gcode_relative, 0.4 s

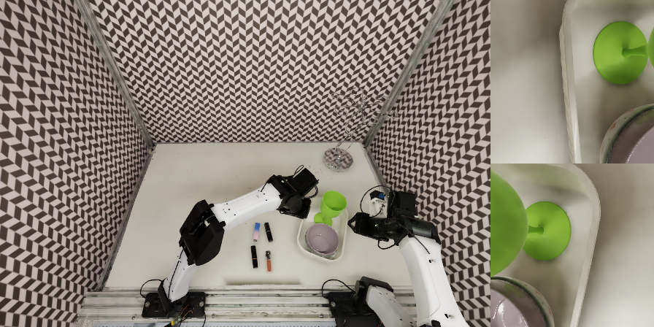R 215 -312 140, 46 18 -87, -18 -94 -29, 43. L 274 -126 128, 19 -39 -90, -44 -85 28, 26. Camera -110 59 876, 63 1 -77, 0 -100 -2

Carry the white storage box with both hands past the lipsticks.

T1 G91 G1 X-2.3 Y2.1 Z-15.3 A-0.8 B3.9 C-3.5 S29.9
T2 G91 G1 X-0.2 Y-7.3 Z-11.0 A1.8 B1.1 C1.5 S26.5
